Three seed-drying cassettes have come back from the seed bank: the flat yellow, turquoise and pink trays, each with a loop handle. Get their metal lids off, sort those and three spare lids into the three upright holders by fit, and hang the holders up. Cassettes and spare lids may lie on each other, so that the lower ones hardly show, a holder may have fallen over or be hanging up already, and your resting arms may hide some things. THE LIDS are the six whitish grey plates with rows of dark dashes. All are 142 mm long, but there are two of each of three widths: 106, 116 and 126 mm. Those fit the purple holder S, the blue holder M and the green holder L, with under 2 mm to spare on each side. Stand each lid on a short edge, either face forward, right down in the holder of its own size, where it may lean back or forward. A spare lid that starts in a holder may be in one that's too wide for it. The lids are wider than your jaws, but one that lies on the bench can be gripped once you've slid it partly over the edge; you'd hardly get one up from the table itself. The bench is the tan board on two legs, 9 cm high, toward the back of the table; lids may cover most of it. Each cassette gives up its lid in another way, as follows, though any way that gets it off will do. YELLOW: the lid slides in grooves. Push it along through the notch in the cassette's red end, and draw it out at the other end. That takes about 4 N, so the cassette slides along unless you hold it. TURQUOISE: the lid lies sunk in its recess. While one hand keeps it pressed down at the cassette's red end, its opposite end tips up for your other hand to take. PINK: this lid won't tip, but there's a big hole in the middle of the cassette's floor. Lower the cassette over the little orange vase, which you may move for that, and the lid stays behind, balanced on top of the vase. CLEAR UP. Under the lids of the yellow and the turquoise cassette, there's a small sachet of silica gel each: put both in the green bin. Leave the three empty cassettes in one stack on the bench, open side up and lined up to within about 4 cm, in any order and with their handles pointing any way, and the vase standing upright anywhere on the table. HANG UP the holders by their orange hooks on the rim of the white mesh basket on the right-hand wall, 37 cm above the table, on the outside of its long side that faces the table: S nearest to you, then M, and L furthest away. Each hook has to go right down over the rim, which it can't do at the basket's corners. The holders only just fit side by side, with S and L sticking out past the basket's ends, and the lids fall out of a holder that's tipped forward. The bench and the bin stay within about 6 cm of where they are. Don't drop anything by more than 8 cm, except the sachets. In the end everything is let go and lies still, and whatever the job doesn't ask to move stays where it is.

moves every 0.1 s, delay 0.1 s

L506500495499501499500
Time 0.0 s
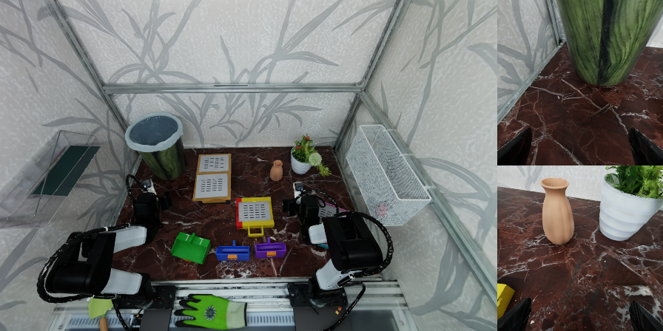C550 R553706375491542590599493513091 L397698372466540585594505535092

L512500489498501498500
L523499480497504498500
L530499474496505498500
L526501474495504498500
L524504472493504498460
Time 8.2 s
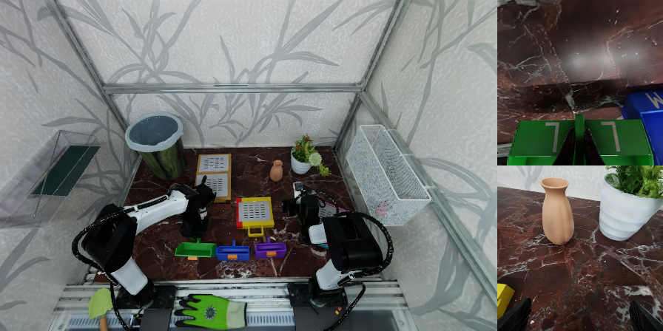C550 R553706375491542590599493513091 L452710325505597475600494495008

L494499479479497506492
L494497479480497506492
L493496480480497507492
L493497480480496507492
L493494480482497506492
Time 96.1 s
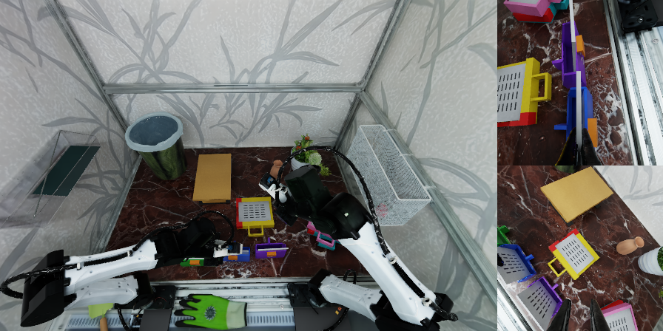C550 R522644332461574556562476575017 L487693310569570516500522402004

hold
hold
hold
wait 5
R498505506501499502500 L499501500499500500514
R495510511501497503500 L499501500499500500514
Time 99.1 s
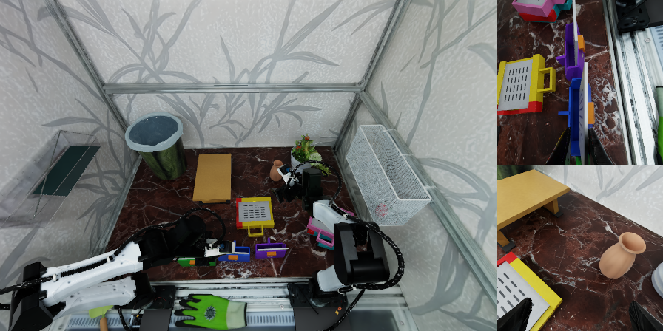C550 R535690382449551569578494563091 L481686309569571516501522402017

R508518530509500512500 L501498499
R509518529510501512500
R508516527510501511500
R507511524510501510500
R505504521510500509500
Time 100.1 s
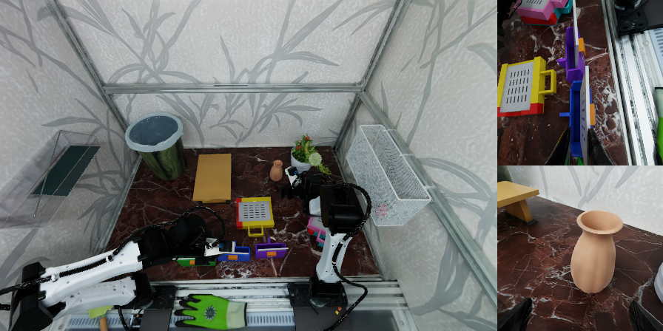C550 R541707398445533577581501558091 L481685309569570516500522402017

R502499510505500503500
R502499510505499503500
R502499510505499503500
R502499509505499503500
R501498506503499503500
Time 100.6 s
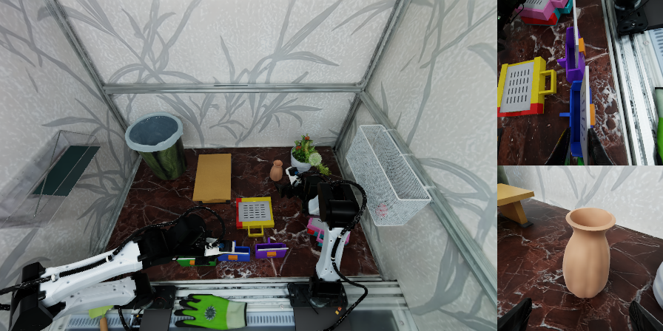C550 R542709401445529578582500557091 L481685309569570516500522402017

R500497504503499502500
R500495504502499502500
R500496504
R500497503
R500498502
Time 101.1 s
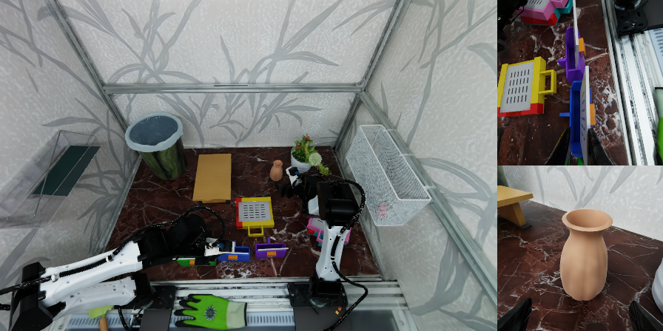C550 R542709402445527579582500557091 L481685309569570516500522402017

R500499502
hold
hold
hold
hold
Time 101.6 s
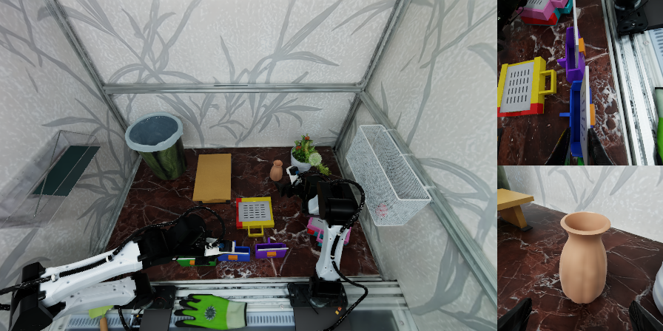C550 R542709402444526579581501558091 L481685309569570516500522402017

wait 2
R499501503
R497502506499502500500
R494504511
R490507515
R487509518
R483510519
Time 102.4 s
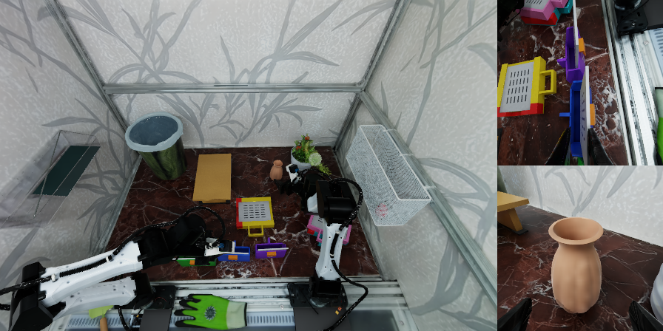C550 R542709406444525579582500557091 L481685309569571516500522402017

R484510518
R485511518497502500500
R487511513497501500500
R489511509497501499500
R492509503497501499500
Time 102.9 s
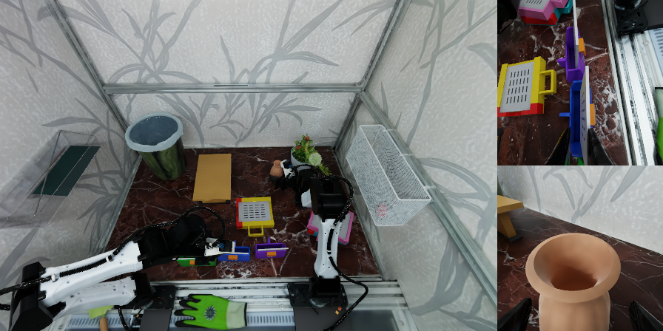C550 R536710414444523579581500558091 L481685309569571516500522402017

R494508501497501499500
R496507499497501499460
R496507499497501499460
R496507499497501499479
R496506499497501499490
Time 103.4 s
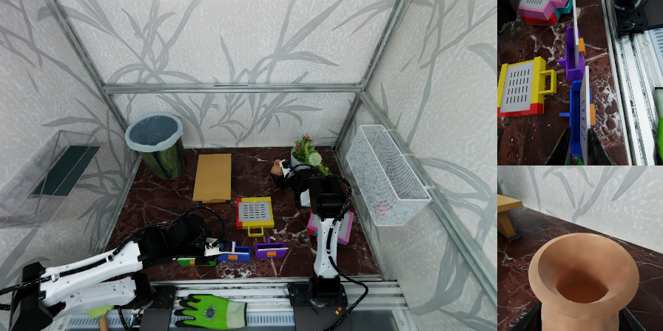C550 R535711414444523579581500558061 L481685309569571516500522402017

R497506499497501499490
R497506499497500499490
R498501498
R499496497497500500490
R502484497497502500490
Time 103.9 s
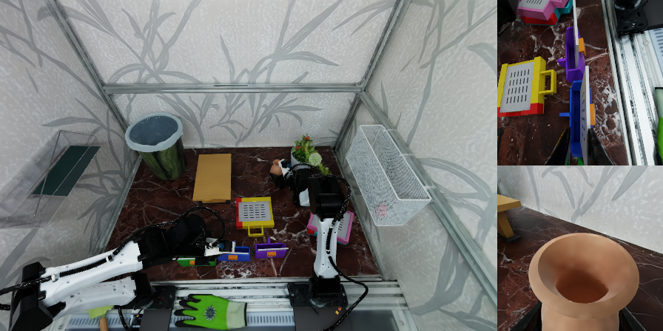C550 R535711415444524580582499557061 L481685309569570516500522402017

R504472497496504500490
R510469487498512501490
R515466477501519501490
R514475466504521501490
R511479467506519501490
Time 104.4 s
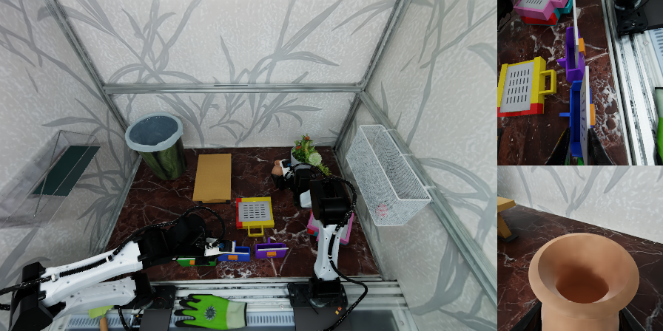C550 R536708411452531582587503550061 L481685309569570516500522402017

R510478474510516501490
R510473481512514501490
R509473490511510502490
R507475491510507502490
R505476492510506502490
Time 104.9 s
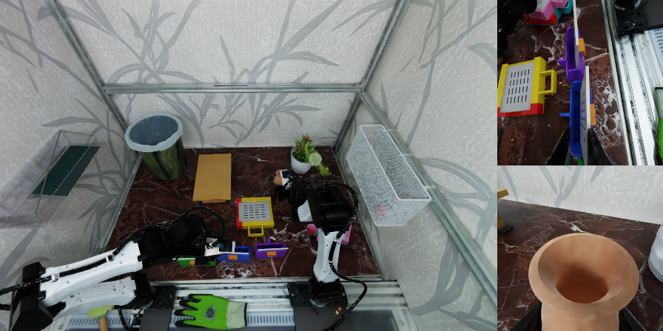C550 R538711398468533588594502534061 L481685309569570516500522402017

R503477490509504502490
R501478491509503502490
R501479492508503502490
R501480492508503501490
R501481492507502501490
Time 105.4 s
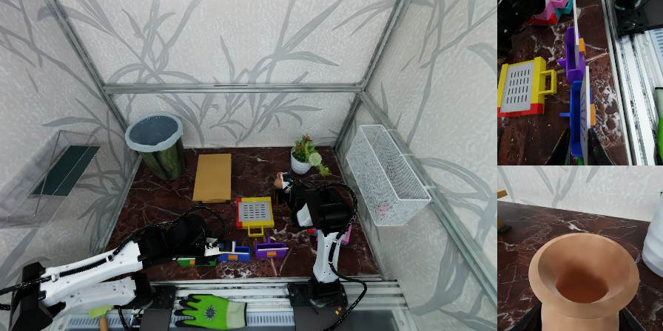C550 R538711394471532590595501530061 L481685309569570516500522402017

R501481492507502502490
R501481494507502502490
R501481496507501502490
R501481498506501502490
R502481499506501502490
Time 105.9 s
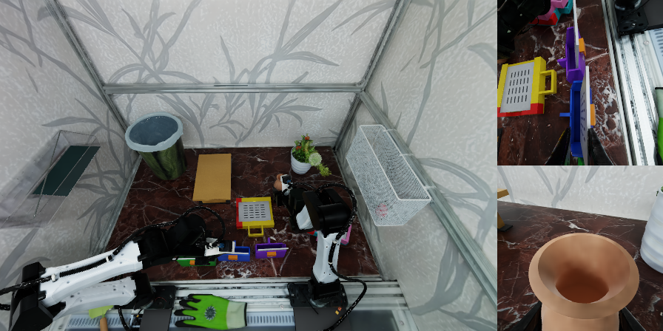C550 R538711392473531591596501528061 L481685309569570516500522402017

R501481499506501502490
R501481499506501502490
R501482501506500501490
R500483503506500501490
R500487503505500501490
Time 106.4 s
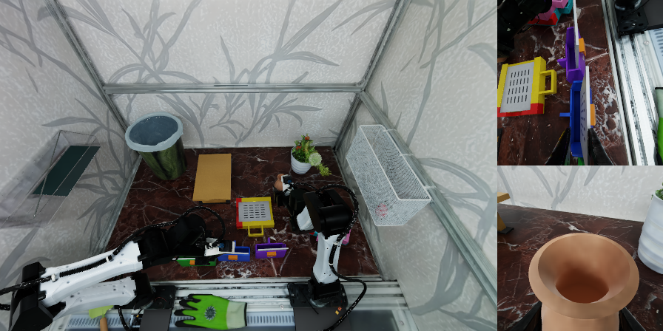C550 R538709391473529592596501528061 L481685309569570516500522402017

R500493501503500500490
R500497501
hold
hold
hold
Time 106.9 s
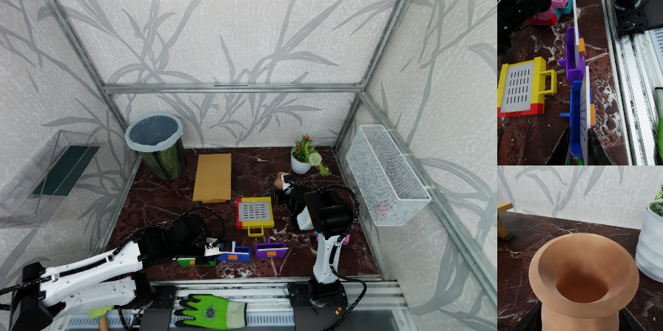C550 R538706392473526593596501528061 L481685309569570516500522402017

R500503499
R500506499500500501490
R500512498
R500520498
R500527497
R501529496496500500490
R500521497497500500490
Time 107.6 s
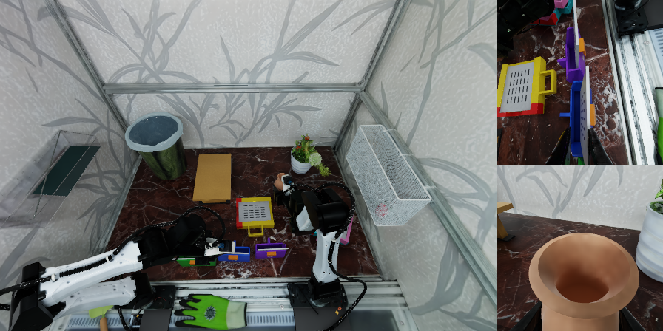C550 R538708392473524593596501528061 L481685309569570516500522402017

R500516498
R500514498498500500531
R500514498497500500531
R500515498496500500520
R500517497495500499500
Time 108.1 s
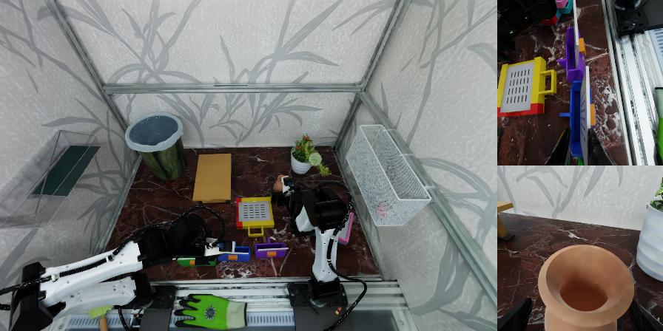C550 R538709392473522594596500528091 L481685309569570516500522402017

R500518497495500499500
R500516497495500499500
R501510492496499500500
R503502488
R506497476
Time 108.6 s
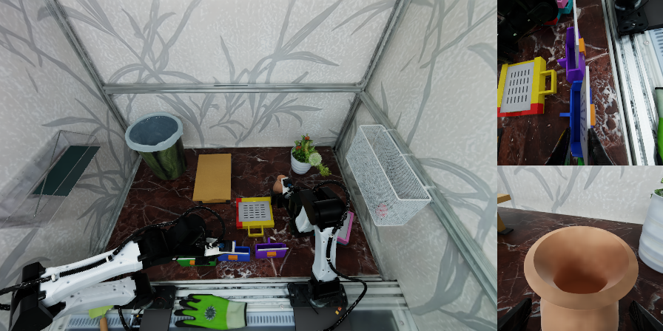C550 R538712390473525593596501528091 L481685309569570516500522402017

R509488468
R512479469501502501500
R515473474501506502500
R515471483497509502500
R515476486491512501500
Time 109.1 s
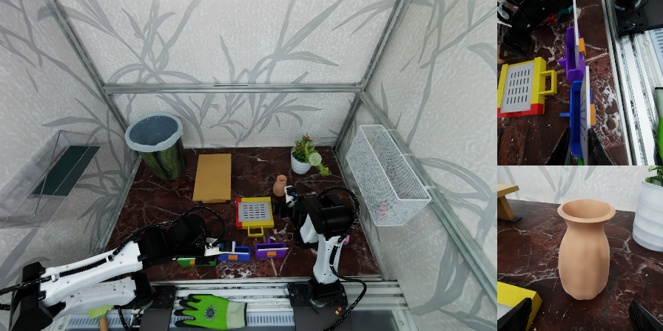C550 R541710377475529592597502526091 L481685309569570516500522402017

R515484484485512501500
R516496479480512501500
R522507471475513500500
R528511467473513500500
R532511463473514501500
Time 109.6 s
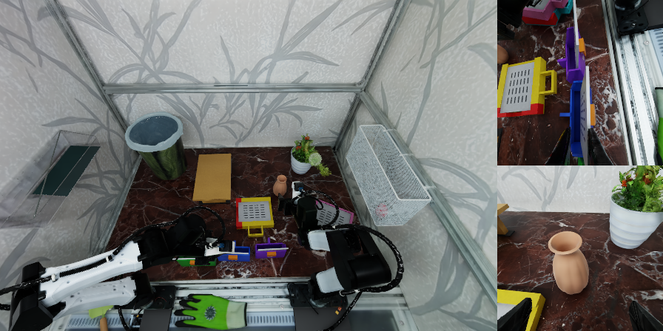C550 R546698372486537592599507512091 L481685309569570516500522402017

R534510461473514501500
R529513467477512501500
R527514464477512501500
R527512460477512501500
R526506463481511501500
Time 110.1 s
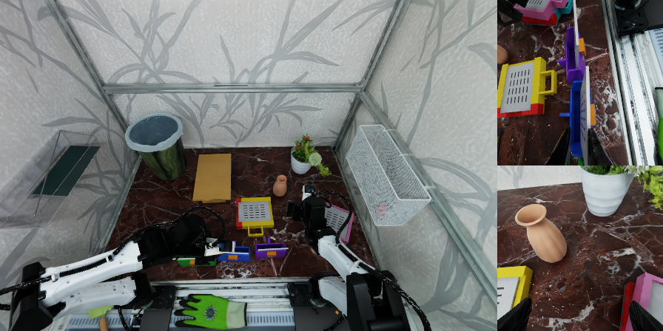C550 R556698360498558582599510496091 L481685309569570516500522402017

R527503461482512501500
R526505457481512501500
R523506459481510501500
R523505457481511501500
R522505456481511501500
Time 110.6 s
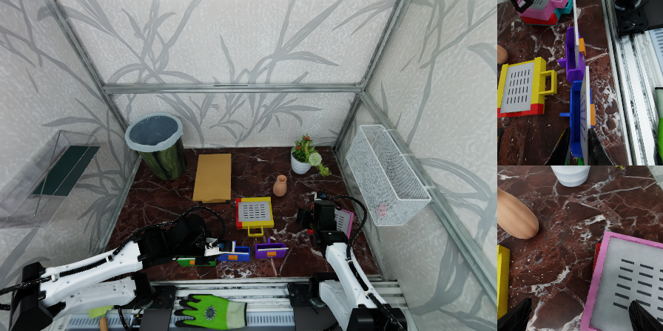C550 R565699349507570571598509481091 L481685309569570516500522402017

R519504458482510501500
R517504460483510501500
R514503463485509501500
R512503466486509501500
R510501471488508501500
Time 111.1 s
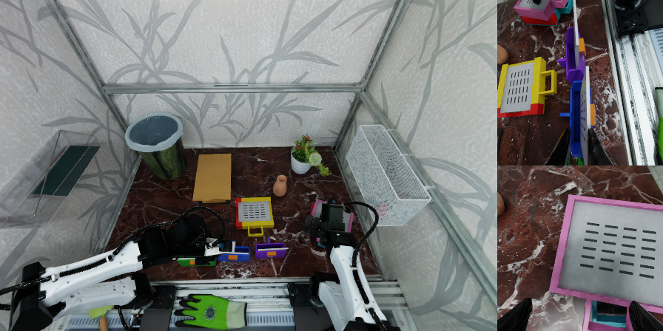C550 R573701336515583554594505467091 L481685309569570516500522402017

R508500475490507501500
R506498481493505501500
R505498483493504501500
R505497484494504501500
R505497484494504501500
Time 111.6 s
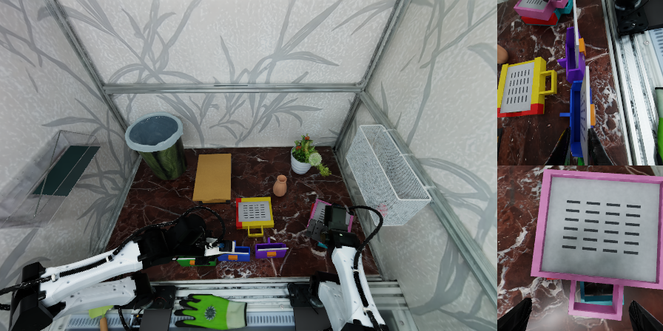C550 R575702330517587546592503461091 L481685309569570516500522402017

R505498484493505502500
R504498484493505502500
R503497487494503501500
R501497489496502501500
R501497490496502501500
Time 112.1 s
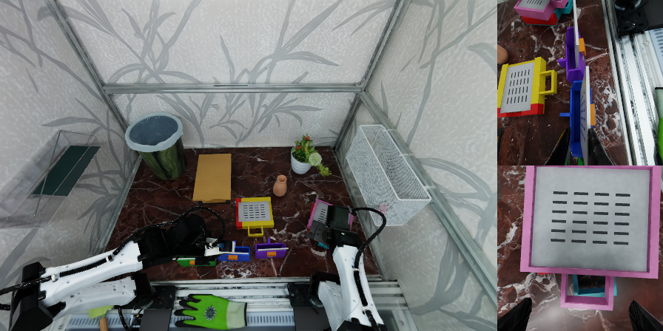C550 R577703328518589541590502457091 L481685309569570516500522402017

R501496491497502501500
R501496492497501501500
R501496493
R500496494
R499498495
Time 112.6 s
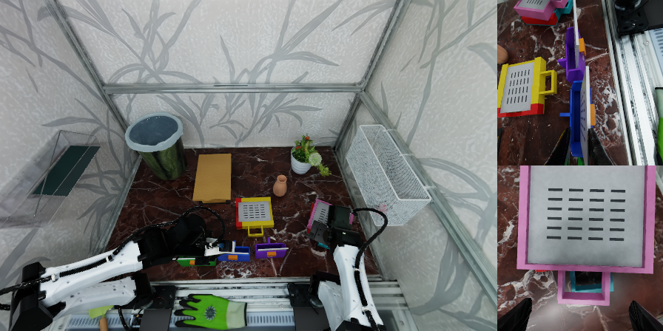C550 R577702326518590539589502455091 L481685309569570516500522402017

R499500496
hold
hold
hold
hold
